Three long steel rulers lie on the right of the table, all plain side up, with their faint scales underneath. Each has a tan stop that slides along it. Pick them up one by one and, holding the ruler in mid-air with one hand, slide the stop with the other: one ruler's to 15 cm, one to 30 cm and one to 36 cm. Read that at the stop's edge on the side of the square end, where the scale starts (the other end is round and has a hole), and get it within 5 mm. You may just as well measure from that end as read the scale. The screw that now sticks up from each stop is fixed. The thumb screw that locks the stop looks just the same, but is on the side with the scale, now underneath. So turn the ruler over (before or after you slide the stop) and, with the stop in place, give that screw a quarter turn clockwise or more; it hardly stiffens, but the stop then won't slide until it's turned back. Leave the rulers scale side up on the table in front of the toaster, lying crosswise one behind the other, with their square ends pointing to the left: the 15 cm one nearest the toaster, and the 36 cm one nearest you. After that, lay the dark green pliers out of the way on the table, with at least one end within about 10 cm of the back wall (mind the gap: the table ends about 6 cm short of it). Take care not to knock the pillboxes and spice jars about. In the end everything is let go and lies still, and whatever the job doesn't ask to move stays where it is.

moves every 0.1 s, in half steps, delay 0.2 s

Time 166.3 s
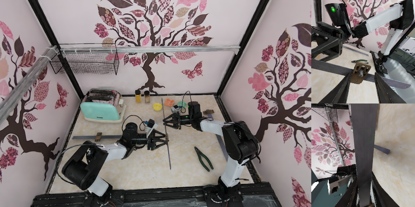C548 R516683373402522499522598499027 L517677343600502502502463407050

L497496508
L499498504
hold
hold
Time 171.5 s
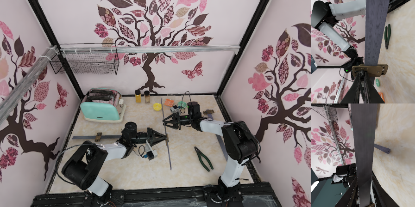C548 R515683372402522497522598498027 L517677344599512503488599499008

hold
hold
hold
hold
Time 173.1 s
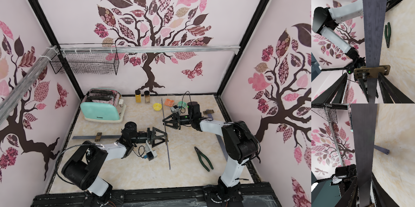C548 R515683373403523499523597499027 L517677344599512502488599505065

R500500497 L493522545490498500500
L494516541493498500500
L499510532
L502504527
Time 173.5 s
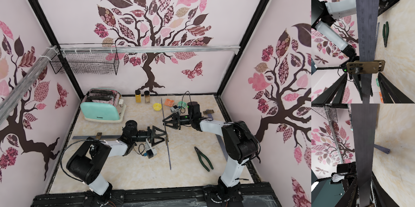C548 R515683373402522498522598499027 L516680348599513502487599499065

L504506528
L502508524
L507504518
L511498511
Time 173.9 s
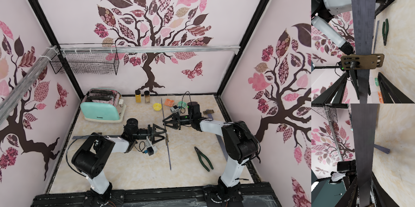C548 R515683373402522498522598499027 L517682352599513501487599498065

L514496511
L516496509
L517500508
L512502507
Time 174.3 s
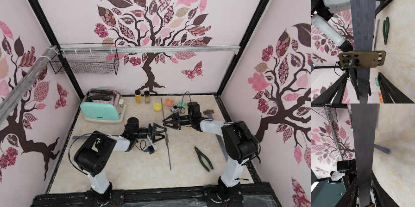C548 R515683373402522498522598499027 L518682354599513501487599499065

L508502506
L504502508
L504500508
L504500508
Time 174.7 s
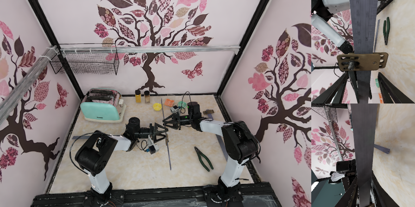C548 R515684373402522498522598499027 L519682353599513501487599499065

L504500508
L504500505
hold
hold
hold
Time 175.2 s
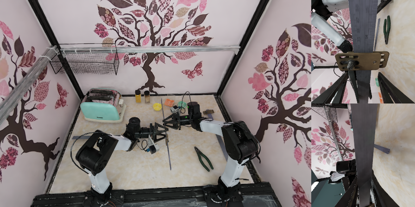C548 R515683373402522498522598499027 L520682354599513502488599499065

hold
L500504500500500500460
L500508500500500500460
L500506500498500499460
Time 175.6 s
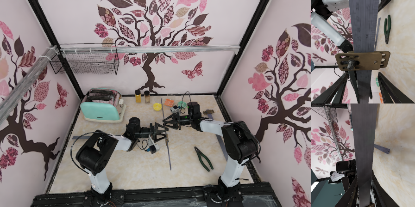C548 R515683373402522498522598499027 L520682354599512502488599499056

L498502499501500498473
L500500497500500500474
L498500499500500500474
hold
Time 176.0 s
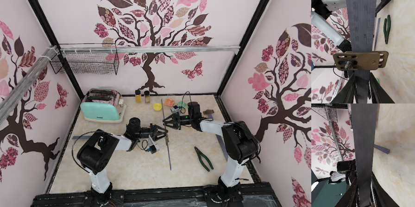C548 R516683373402522498522598499027 L520683355599512502488599499027

hold
R500498500500500500527
R500498500500500500527
R500498500500500500523
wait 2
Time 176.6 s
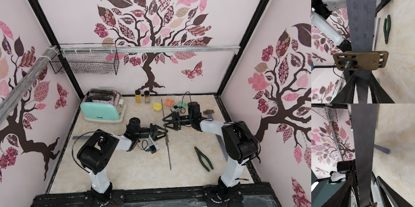C548 R516684373402522498522598499052 L520683355599512502488599499027

hold
R507498500
R514496501
R532500501501500496500 L494502495498496503490
R549506502500502493500 L490502493495492506490
R568524504503506482500 L480500487487484513490
R576538503505508474500 L471492485487478517490
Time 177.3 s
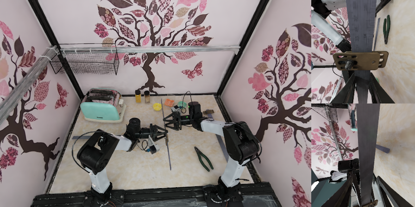C548 R518683372403523498523597498052 L520684354599513503487599497027

R553532500504504478500 L477488490492482514490
R553546500503506470500 L476500489488480519490
R559558502504506462500 L473514487482476524490
R556554503502508464500 L472516484481478521490
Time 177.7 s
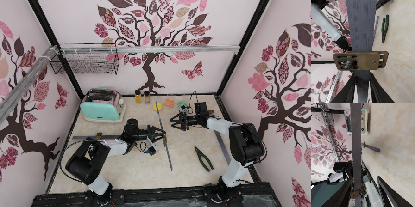C548 R528686373405531503531595499052 L516682352598519511482598490027

R568556507503508460500 L470510480481476521490
R575558504501504456500 L467514480479474524490
R569550505503502460500 L469518481480478523490
R576550505500500457500 L466516479477476523490
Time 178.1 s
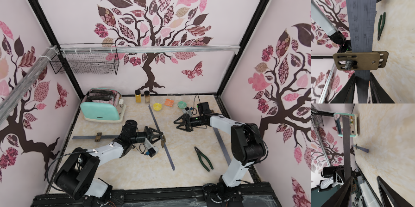C548 R536692374411545507545589499052 L512683350593530520474594479027

R581560499495498454500 L461520478476474525490
R576558500493498457500 L465516476476476522490
R582562498491496456500 L463512476477474523490
R589566495488494453500 L460510477475474523490
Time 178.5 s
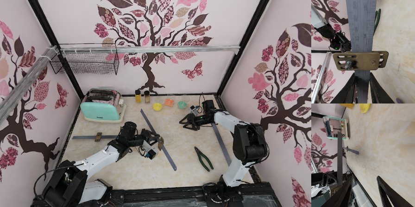C548 R547694377421560512560580502052 L507684347587542527467589467027

R584562496487494457500 L462506481479476521490
R589558495486492456500 L461494485480476520490
R592558492484492455500 L458490486481474521490
R587554491484492458500 L461488485483476519490
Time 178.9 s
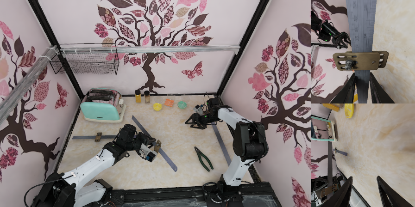C548 R558698380433573512574567502052 L501687343577555531462580453027

R593552490483492457500 L457488487481476521490
R596552490482490454500 L451490488480476523490
R590550491482490458500 L453490489481478521490
R594550489482490458500 L449490491481478521490
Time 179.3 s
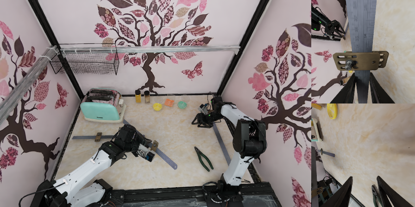C548 R571702382448585511585552503052 L495688340566566534460570441027

R598550487480490457500 L443490492481478521490
R593546488482492458500 L445488496483478519490
R594544489482492458500 L440490499481478521490
R597544488480490457500 L439496501477478523490
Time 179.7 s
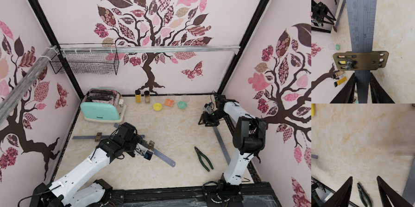C548 R584705385464593510593535505052 L488688339555577533460559430027

R594544489480492460500 L440498502479480521490
R598544490479492459500 L432502503476478525490
R600544488479490459500 L421506505472474527490
R583540488480492464500 L413510509470472530490
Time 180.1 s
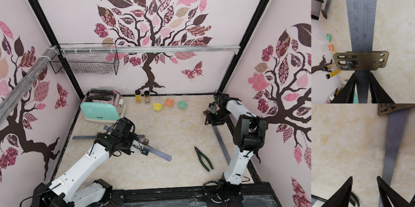C548 R596707387482598508598517506052 L479688340542585531463548420027

R566536483480492470500 L408514508467474530490
R540530480482494481500 L408524505465476529490
R526526482484494488500 L409528504465476529490
R518526483485496493500 L435518496474486521490
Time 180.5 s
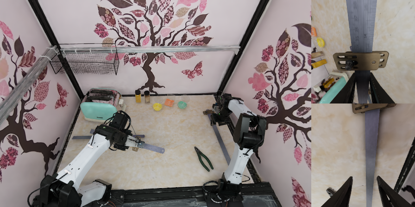C548 R607710388497600505600502508052 L466690344525594523472530409027

R516526482485498493500 L439522494474486518490
R513526483484498495500 L437526497472484517490
R513526483485498496500 L446524499476486515490
R509524482487500497500 L444532497473484515490
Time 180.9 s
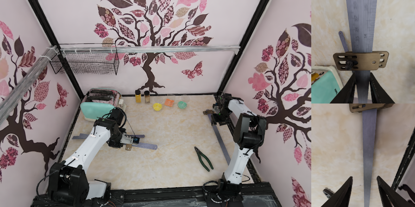C548 R608710388500600505600500509052 L455696345513598512482514403027

R505514484490500497500 L441536495472482514490
R501504488494500498500 L445532496473484512490
R498504493 L446540494473484512490
R497502498 L449544494473484512490
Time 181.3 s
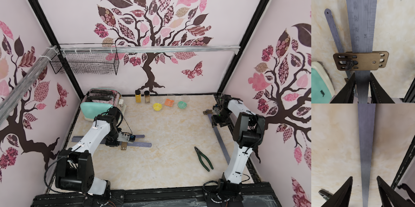C548 R610713386502600500600498510052 L445704347504600499494499400027

L462528494480488507490
L471530495485490506490
L480528497489494504490
L486522495490496503490
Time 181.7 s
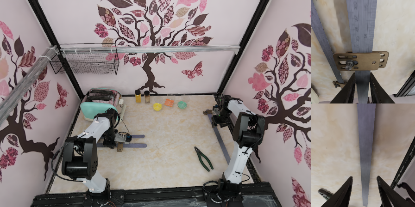C548 R610713386502600499600498510052 L439710347501599489501489401027

L489532489490496500490
L492534484490498500490
L493530482491498498490
L495528486491500498490
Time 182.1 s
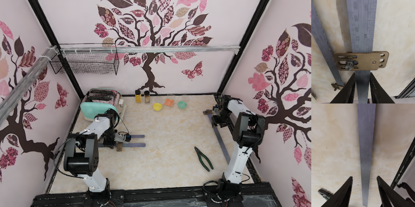C548 R610713386502600499600498510052 L438715348500599488503488401027

L496522489492500497490
L499522489492500497490
L498518486491500496490
L500518487491500496490
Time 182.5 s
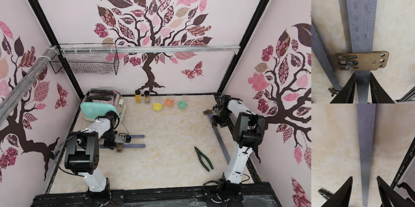C548 R610713386502600499600498510052 L437718349500599489503489401027

L500516490490500493490
L501514488490502493490
L503512487490502493490
L504508488490502493490
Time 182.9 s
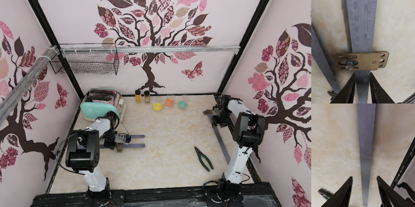C548 R610713386502600499600498510052 L437721350501599489504489401027

L504506485490502493490
L503504482489502494490
L503502482489504494490
L503500482489504494490
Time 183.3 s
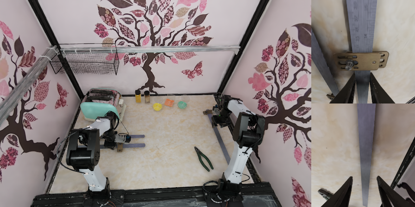C548 R610713386502600499600498510052 L437722351502599489505489401027

L503500482489504494490
L502498484491502496490
L501498486492502497490
L502496491
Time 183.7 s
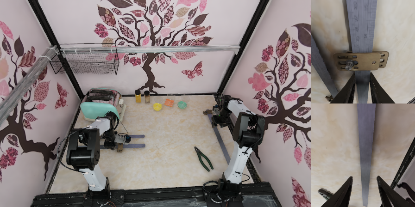C548 R610713386502600499600498510052 L437722350503599488504487401027

L501496496
hold
hold
hold
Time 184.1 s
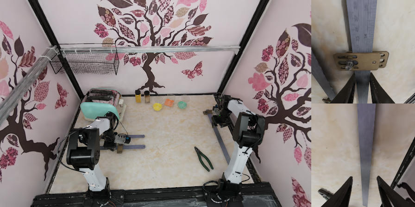C548 R610713386502600499600498510052 L437722349504599485503484401027

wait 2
R501506498 L499500502502500501514
R501512498 L499500502502500501513
R502518497 L499496502502500501512
R502522494 L499492502
